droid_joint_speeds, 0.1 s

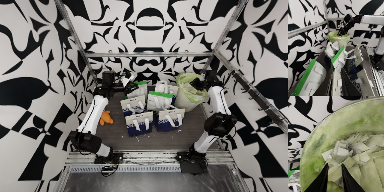R joints -12 104 108 -49 -16 27, 493 -364 291, 72 13 -68, -32 -81 -50, 31. L joints -10 87 95 -34 55 26, 360 100 403, 33 -91 -26, -94 -34 -3, 22. Camera -118 61 893, 63 -2 -78, -1 -100 1

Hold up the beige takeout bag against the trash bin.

[0.06, -0.14, -0.05, 0.03, -0.02, 0.07, 0.66, 0.00, 0.00, 0.00, 0.00, 0.00, 0.00, 0.77]
